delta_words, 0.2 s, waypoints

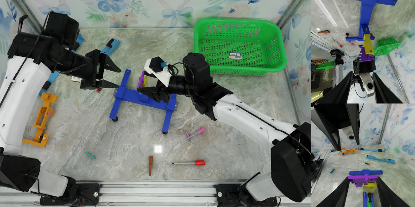R -43 610 336, -92 28 26, 27 0 96, 60. L -124 557 320, 69 72 10, 9 -22 97, 46. Camera 844, -1 92 39, 100 1 0

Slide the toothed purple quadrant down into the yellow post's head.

R right 2 down 22 tipnear 2 tipright 1 close 41 L right 0 tipaway 0 close 1
